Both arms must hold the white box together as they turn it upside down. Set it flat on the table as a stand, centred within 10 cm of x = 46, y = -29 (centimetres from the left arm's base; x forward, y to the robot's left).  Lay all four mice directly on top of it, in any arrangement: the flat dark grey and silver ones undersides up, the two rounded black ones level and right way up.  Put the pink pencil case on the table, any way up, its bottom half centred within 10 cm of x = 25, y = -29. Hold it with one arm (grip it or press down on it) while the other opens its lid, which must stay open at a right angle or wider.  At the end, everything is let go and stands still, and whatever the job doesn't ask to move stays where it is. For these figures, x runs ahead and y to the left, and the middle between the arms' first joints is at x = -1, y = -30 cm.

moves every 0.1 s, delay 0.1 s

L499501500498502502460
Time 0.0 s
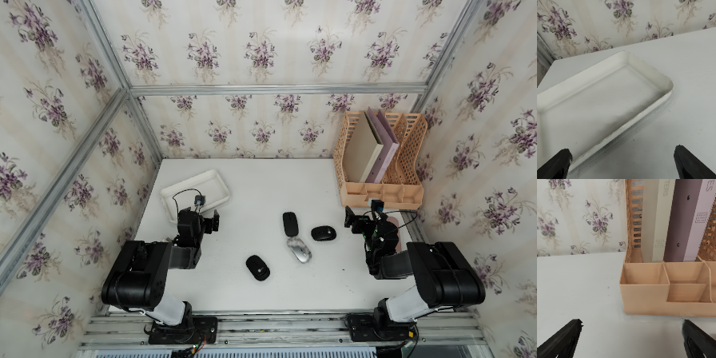C550 R583695378496520598600507503090 L435703380494539592598518499090

L498501501496504504460
L496502502492508508474
L494498504490511511494
L494495506490514512500
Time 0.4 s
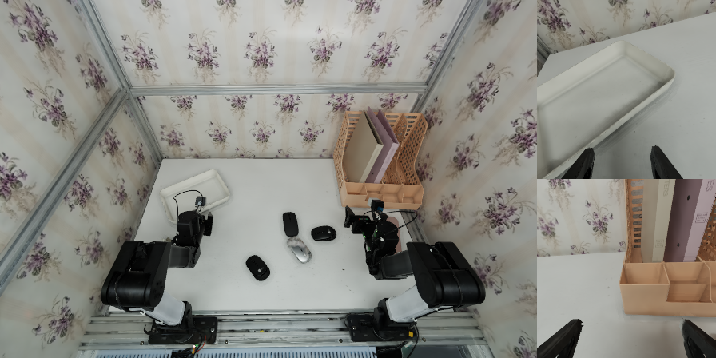C550 R583695378496520598600507503090 L434706379495546589597522494047

L497495505489517513500
L498501502487519512500
L498503501486520512500
L498503500486522511500
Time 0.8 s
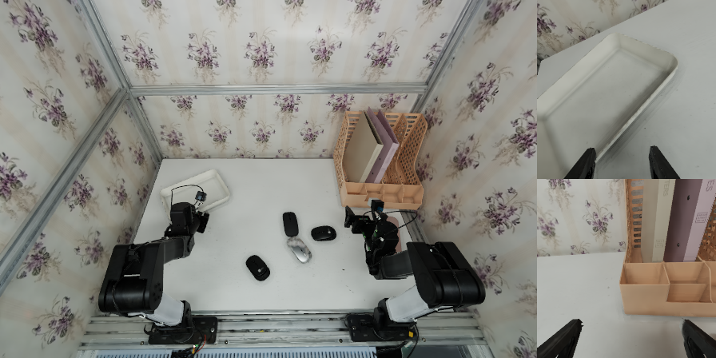C550 R583695378496520598600507503090 L431705381500555583593532479046

L498503500486523510500
L498506499486525508500
L499510498485526506500
L500512496486527504500
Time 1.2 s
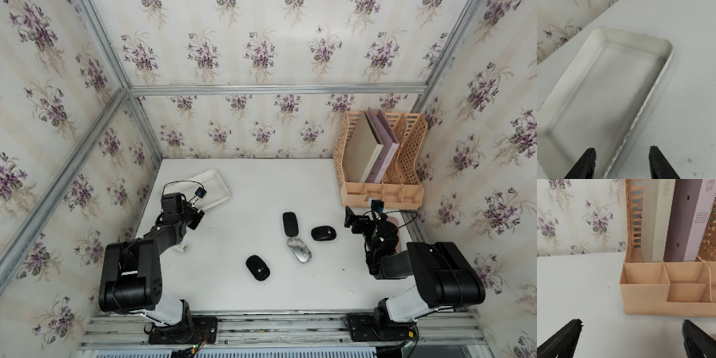C550 R583695378496520598600507503090 L427705383508565575583537459046

L501511496487528502500
L502508496490528499500
L502507495492526497500
L505504494494521497500
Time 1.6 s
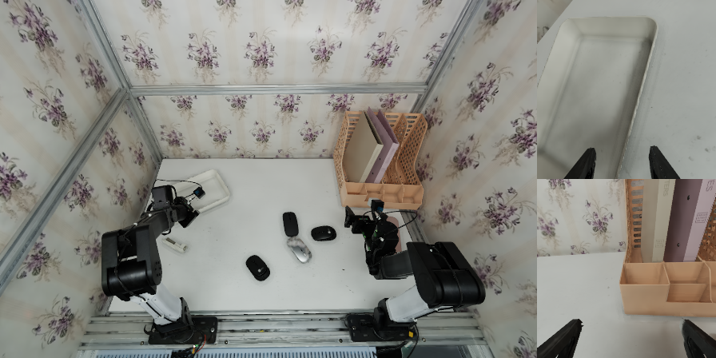C550 R583695378496520598600507503090 L424708384521574563570534437046

L506503494496520495500
L505502496497520494500
L503500497498516494500
L503499497499514494500
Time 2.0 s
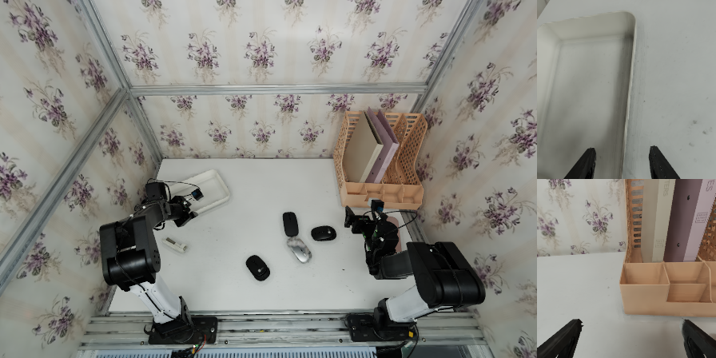C550 R583695378496520598600507503090 L423710384532577555559529425046

L506498496500513493500
L506497498500510494500
L505497498500507494500
L506496497500505495500
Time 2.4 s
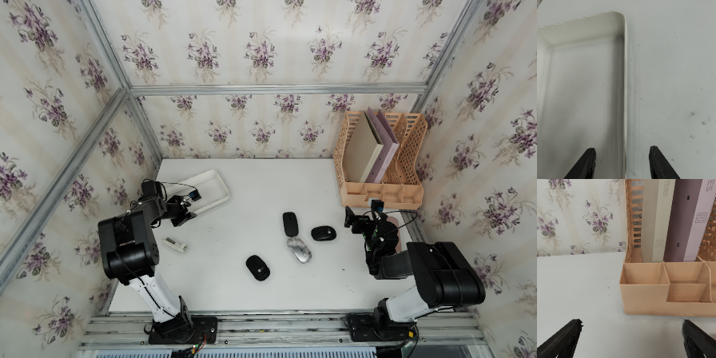C550 R583695378496520598600507503090 L423711383539577551552528419046

L505496498500504495500
L504496499500503496500
L503496500500502496500
L502496500500501496500
